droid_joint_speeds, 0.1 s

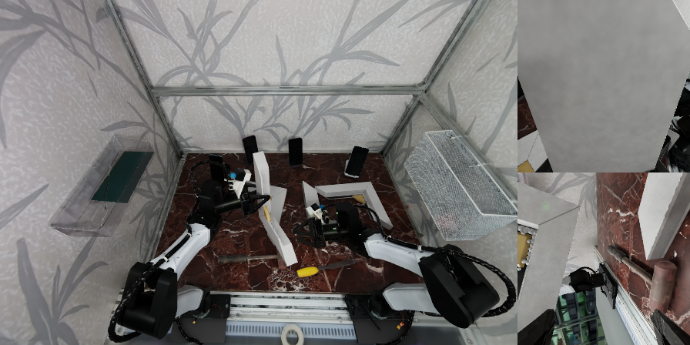R joints 26 79 27 18 -58 59, 209 -44 137, 2 95 -30, -1 -30 -95, 83. L joints -14 74 39 27 54 -14, 309 84 269, 35 -93 -9, -87 -36 34, 59. Camera -89 80 892, 62 3 -79, 1 -100 -3

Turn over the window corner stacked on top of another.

[0.16, 0.11, 0.41, -0.63, 0.45, -1.19, 0.08, 0.18, -0.05, 0.32, -1.16, -0.22, 0.40, 0.52]
